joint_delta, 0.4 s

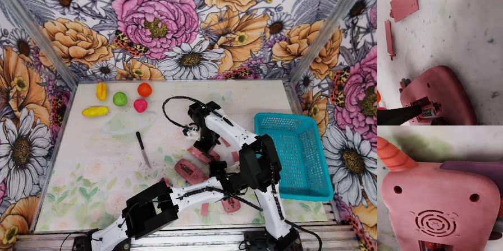R joints 31 135 112 -80 -5 -23, 339 -87 31, -24 -4 -97, 78 -61 -17, 0. L joints -69 135 100 -39 -48 20, 291 -113 33, 76 9 -65, -64 -10 -76, 0. Camera 31 6 843, 48 -2 -88, -3 -100 1

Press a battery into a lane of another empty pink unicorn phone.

R529486494484563546500 L500518497490517501500
